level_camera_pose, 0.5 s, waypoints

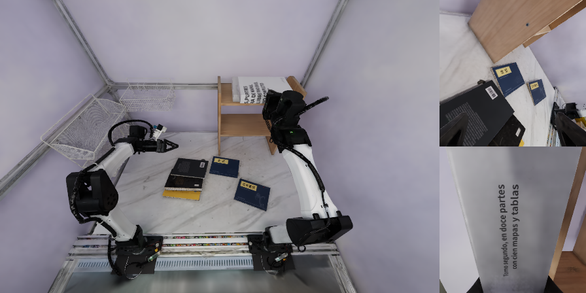R 211 309 523, 2 3 100, 2 100 -3, 39. L -246 583 477, 88 37 29, 47 -71 -53, 91. Camera 795, 1 77 63, 100 -1 0
R553577381502503600502600497039 L439646369588537529547429447091

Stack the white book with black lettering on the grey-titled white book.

R553579387501504600500600496000 L426675371592529527528404508092
